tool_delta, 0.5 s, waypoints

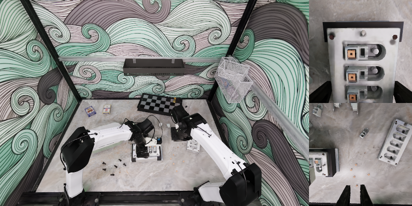R 135 666 384, -4 96 29, 100 2 6, 15. L -43 794 373, 25 97 2, 7 1 -100, 90. Camera 854, 1 72 69, 100 -1 0

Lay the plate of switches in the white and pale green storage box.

R500500500500499500499 L499500501501500500470
